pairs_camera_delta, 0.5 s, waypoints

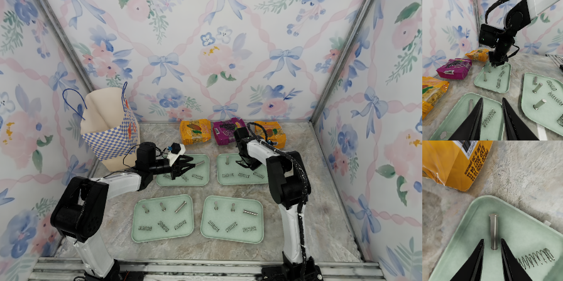R 203 103 1018, 33 33 88, 54 70 -46, 28. L -81 90 878, 93 -9 36, 32 71 -63, 31. Camera 878, -3 -64 -76

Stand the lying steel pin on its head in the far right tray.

R: position x=-1 y=+6 z=+3 rotation rx=-0.4 ry=-0.7 rz=+0.4 grip=-1 | L: grip=+1
